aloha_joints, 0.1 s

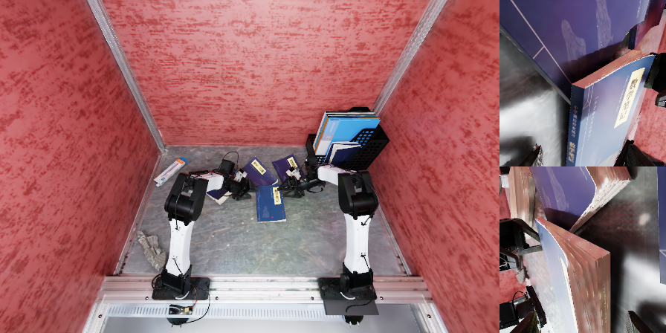R joints 8 131 87 -40 -56 9, 405 -108 42, -5 83 -56, 2 -56 -83, 60. L joints -17 126 78 -15 51 -35, 397 37 39, 2 -82 -57, 5 -57 82, 59. Camera -119 62 883, 63 -1 -78, 0 -100 1
[-0.304, 2.194, 1.354, -0.270, 0.889, -0.610, 0.65, 0.131, 2.285, 1.523, -0.706, -0.977, 0.156, 0.67]

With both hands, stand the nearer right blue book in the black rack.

[-0.316, 2.194, 1.306, -0.193, 0.884, -0.640, 0.66, 0.136, 2.294, 1.501, -0.676, -0.976, 0.155, 0.67]
